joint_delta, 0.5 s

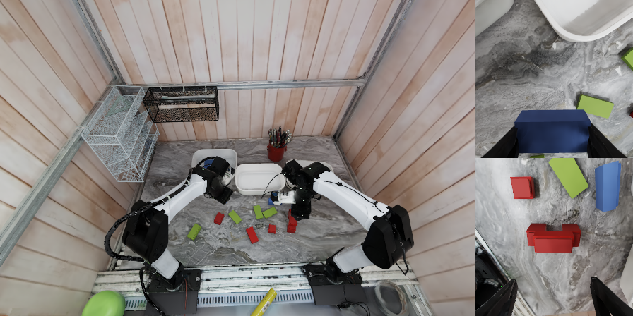R joints 29 85 70 -76 1 -47, 214 -191 137, -3 -2 -100, 97 -25 -3, 76. L joints -31 94 71 -50 1 4, 306 120 112, 23 -16 -96, -58 -82 0, 63. Camera -121 48 897, 63 0 -78, -3 -100 -2

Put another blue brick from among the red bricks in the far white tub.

R500500500500500500499 L575589619496502503459
